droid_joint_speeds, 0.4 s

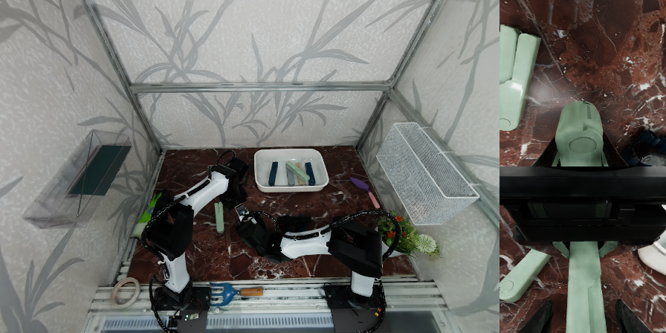R joints 68 108 54 19 39 12, 269 83 92, 81 37 -46, 48 -86 17, 57. L joints -29 105 82 -57 3 -59, 327 116 95, 11 -12 -99, 50 -85 16, 31. Camera -121 61 882, 64 0 -77, -1 -100 -1

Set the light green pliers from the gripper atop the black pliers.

[0.00, 0.00, -0.01, 0.01, 0.00, 0.01, 0.51, 0.00, 0.00, 0.00, 0.00, 0.00, 0.00, 0.70]
